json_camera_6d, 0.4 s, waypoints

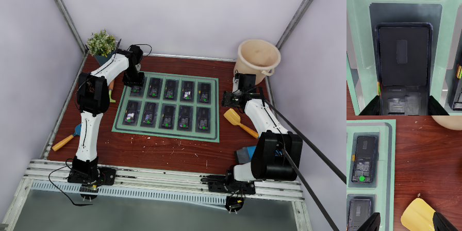R 280 -75 903, 3 -8 100, 99 11 -2, 62. L -202 -163 1031, 1 37 93, 100 8 -4, 52. Camera 872, 2 -48 -88
{"right": {"position": [0.280, -0.075, 0.903], "rotation": [0.104, -0.991, -0.085, 0.994, 0.106, -0.018], "gripper": 0.062}, "left": {"position": [-0.202, -0.163, 1.031], "rotation": [0.094, -0.926, 0.366, 0.996, 0.085, -0.043], "gripper": 0.052}}

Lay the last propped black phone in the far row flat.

{"right": {"position": [0.280, -0.076, 0.903], "rotation": [0.106, -0.990, -0.088, 0.994, 0.108, -0.024], "gripper": 0.062}, "left": {"position": [-0.200, -0.178, 1.044], "rotation": [0.096, -0.969, 0.226, 0.995, 0.090, -0.038], "gripper": 0.048}}
